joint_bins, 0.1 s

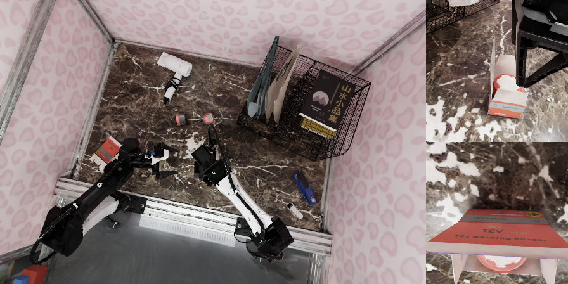R joints 50 96 75 -60 1 38, 213 -53 105, 9 10 -99, 22 -97 -7, 96. L joints -15 65 21 8 57 21, 212 97 130, 19 -93 -32, -95 -26 19, 86. Camera 159 -73 1068, 17 4 -98, 20 -98 0

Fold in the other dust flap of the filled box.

128 131 128 128 128 128 254 128 128 128 128 128 128 224
